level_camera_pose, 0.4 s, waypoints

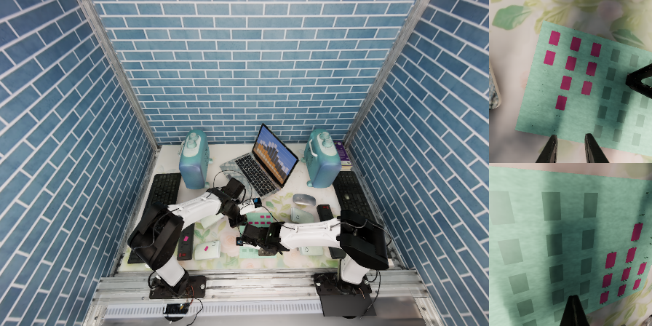R 81 857 295, -4 92 38, -1 -38 92, 0. L 1 821 365, 45 89 2, 25 -10 -96, 24. Camera 884, 0 77 64, 100 0 0
R520714324496592538499462592000 L500705341545589502525490404024

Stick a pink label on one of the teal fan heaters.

R521716325498591542499458591000 L507711345545589501505499400025
